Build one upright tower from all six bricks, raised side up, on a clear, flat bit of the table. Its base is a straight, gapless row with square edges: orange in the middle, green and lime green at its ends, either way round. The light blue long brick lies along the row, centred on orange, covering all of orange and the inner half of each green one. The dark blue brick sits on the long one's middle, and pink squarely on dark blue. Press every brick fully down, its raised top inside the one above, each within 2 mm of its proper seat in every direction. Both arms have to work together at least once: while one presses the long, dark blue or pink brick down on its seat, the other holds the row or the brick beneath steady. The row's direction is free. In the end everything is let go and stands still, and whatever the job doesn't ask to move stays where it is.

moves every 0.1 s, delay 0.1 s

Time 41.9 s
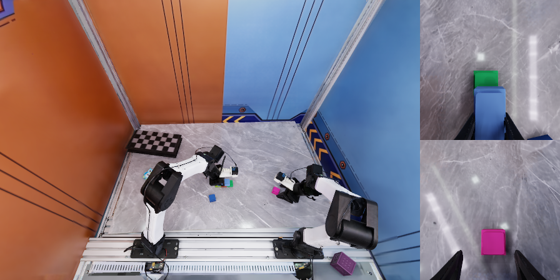C550 R583714342449582527550503587061 L513713354545589498501498400031

R499514509501503498500 L500506501
R500512507501503498500 L500506501
R501509505500502498500 L500507501
R503507505500502498500 L501508502
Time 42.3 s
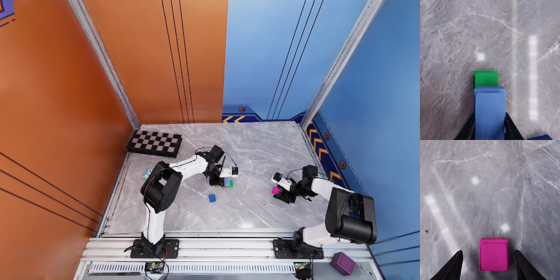C550 R581718344449581528551503586061 L513713354545589498501498400031

R503506505 L501509502498500502490
R503505503 L501510503
R503504501 L499512501498500503490
R504504501 L495514498497499504490
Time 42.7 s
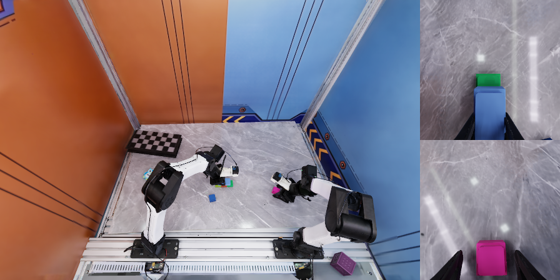C550 R581718345449581529552502585061 L514713355546589498501498400031

R504504500 L493515496496499505490
R504504500 L491518494496499506490
R503504500 L490518494496499506490
R503503500 L490519493496499507490
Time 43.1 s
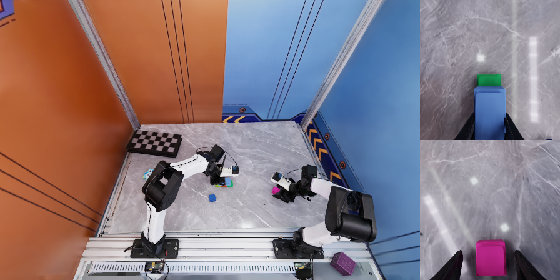C550 R581719345450581529552502585061 L514713355546589498501498400031

R502502500 L489520493495499507490
L489520493495499507490
L489520493495499507490
L489520493495499507490
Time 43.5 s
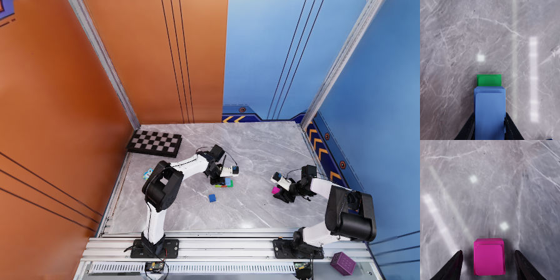C550 R582719345451582529553502585061 L514713355546589498501498400031

L489520493495499507490
L489520493495499507490
L489520493495499507490
L489520493495499507490
L489520493495499507490
L489520493495499507490
L489520493495499507490
L489520493495499507490
L489520493495499507490
L489520493495499507490
L500500500500500500490
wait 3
L499501500
L499502500
L497504498499500501490
L497506497499500502490
L496507496498500503490
L494510495497499504490
L493512495497499504490
L491514494496499505490
L491514494496499506490
L490516493496499506490
L490515493496499506490
L490516493496499506490
L490516493496499506490
L490516493496499506490
L490516493496499506490
L490516493496499506490
L491515493496499506490
L491514494496499505490
L492514494496499505490
L492514494496499505490
L492514493496500505490
L492515494496499505490
L492514494496500505490
L492514494496500505490
L492514494496499505490
L492514493496499505490
L492514493496500505490
L493513494497500505490
L493512495497500504490
L495508497498500503490
L497504498499499502490
L498496499
L499489500499500501490
L499479500
L500469500
L499463502
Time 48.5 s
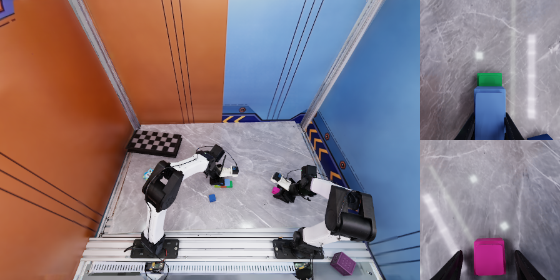C550 R582720345451582529553502585061 L513713354543590496502495400031

L499457506504500497490
L491458507505500495490
L483458508507501494490
L477457511508501492490
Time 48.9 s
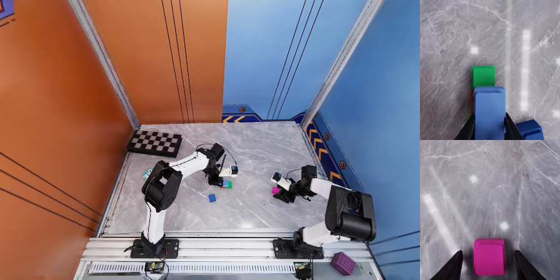C550 R582720345451582529553502585061 L510710352538592492502490400031

L476461509508501492490
L483466506507502492490
L488470504507503492490
L493470504507504492490
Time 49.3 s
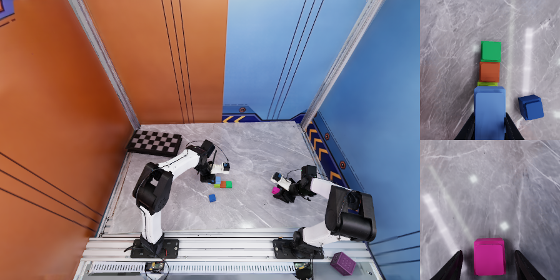C550 R582720345451582529553502585061 L500707354538592494505492400031

L494470504507503492490
L497469505507503491490
L498469504507503491490
L501470505506503491490
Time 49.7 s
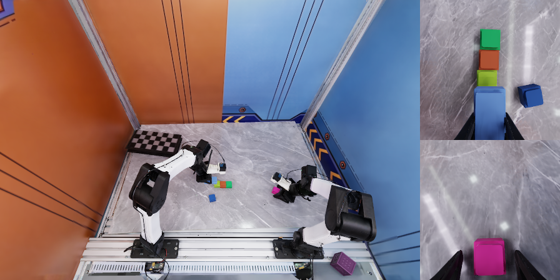C550 R582720345451582529553502585061 L496706354538592494504493400031

L501470505506502491490
L501470505506502491490
L501470505507502491490
L503471505507502491490
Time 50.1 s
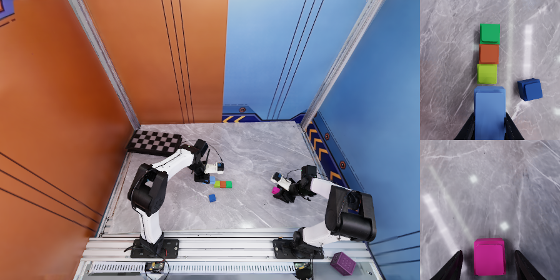C550 R582720345451582529553502585061 L493705354538592494503492400031

L505472504507502491490
L507472505506502491490
L508472505506502491490
L508472506507502491490
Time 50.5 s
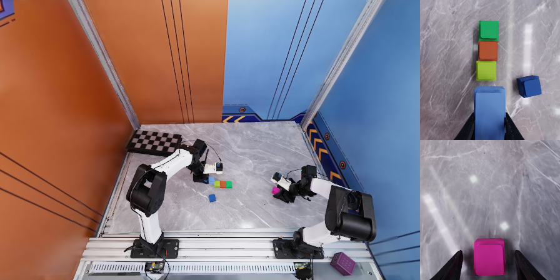C550 R582720345451582529553502585061 L492705353538592494503492400031

L508472506507501491490
L508474507507501492490
L506481506505501494490
L505491505503501497490
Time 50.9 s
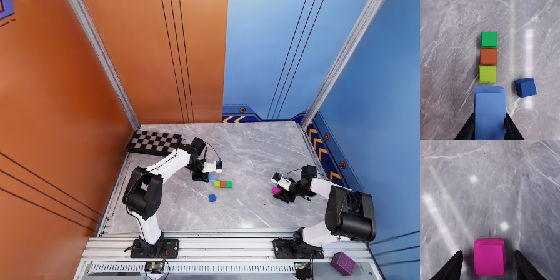C550 R582720345451582529553502585061 L493700354543590497501496400031

L503497505
L502499504
L501500503
L500501502
